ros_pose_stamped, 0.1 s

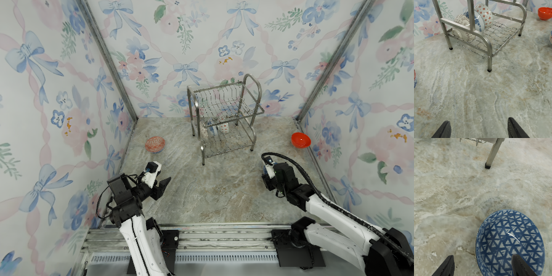R 268 -224 109, 73 5 -68, 32 -90 28, 56. L 203 265 211, 76 -50 -41, -55 -83 0, 55. Camera -125 87 877, 63 -1 -78, -1 -100 1
right_pose: {position: {x: 0.2678, y: -0.2236, z: 0.1095}, orientation: {x: 0.891, y: 0.210, z: 0.397, w: 0.063}}
right_gripper: {position: 0.0564}
left_pose: {position: {x: 0.2029, y: 0.2651, z: 0.2112}, orientation: {x: 0.803, y: -0.243, z: 0.522, w: 0.156}}
left_gripper: {position: 0.0552}

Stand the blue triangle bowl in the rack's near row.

right_pose: {position: {x: 0.2689, y: -0.2229, z: 0.1077}, orientation: {x: 0.892, y: 0.209, z: 0.397, w: 0.060}}
right_gripper: {position: 0.0559}
left_pose: {position: {x: 0.2029, y: 0.2651, z: 0.2112}, orientation: {x: 0.802, y: -0.243, z: 0.523, w: 0.156}}
left_gripper: {position: 0.0558}
